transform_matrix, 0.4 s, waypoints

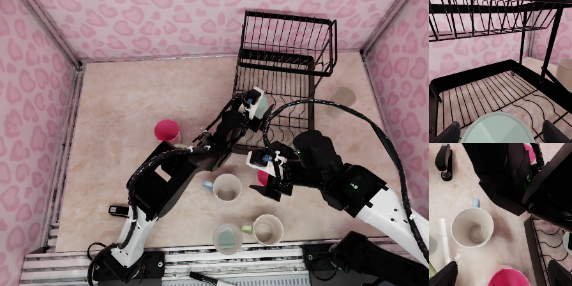R 220 -67 193, 30 67 -68, 95 -30 12, 90. L 466 -106 132, 76 -64 -10, -64 -77 0, 79. Camera 27 52 860, 38 -1 -93, -4 -100 -1
right matrix: 0.128 0.946 0.298 0.220 0.683 -0.302 0.665 -0.067 0.719 0.118 -0.685 0.193; gripper: 0.090
left matrix: 0.074 -0.640 0.765 0.466 -0.067 -0.768 -0.636 -0.106 0.995 -0.005 -0.099 0.132; gripper: 0.079

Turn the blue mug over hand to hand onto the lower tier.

right matrix: 0.071 0.972 0.224 0.219 0.726 -0.205 0.657 -0.062 0.684 0.116 -0.720 0.177
left matrix: 0.096 -0.632 0.769 0.444 -0.063 -0.775 -0.629 -0.088 0.993 0.012 -0.114 0.165
